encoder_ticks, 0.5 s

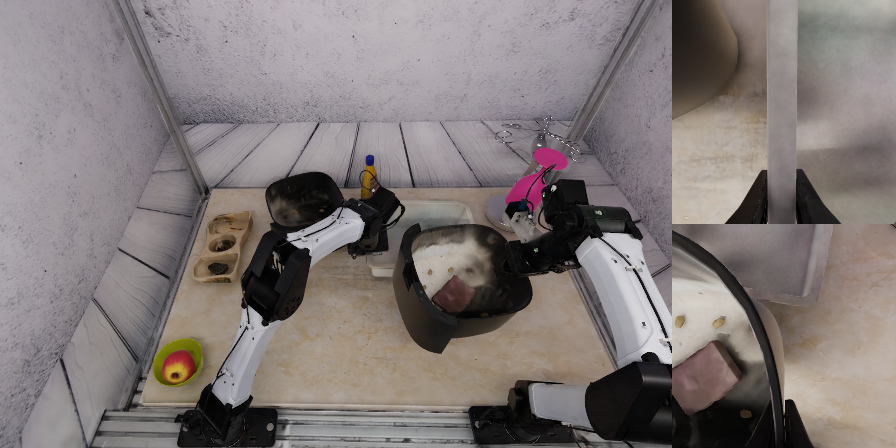R joints -5 71 74 -75 -11 -12, 256 -298 229, 32 16 -93, 17 -98 -11, 4. L joints -40 131 111 -50 -9 -40, 424 -14 79, 37 -9 -92, 0 -100 10, 14. Camera -176 53 880, 65 2 -76, 0 -100 -3
1990,2861,2890,1198,1927,1907,4,1593,3544,3316,1479,1943,1594,14

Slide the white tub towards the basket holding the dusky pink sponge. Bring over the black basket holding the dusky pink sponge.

2045,2837,2877,1187,1966,1973,0,1609,3610,3411,1460,1974,1621,0
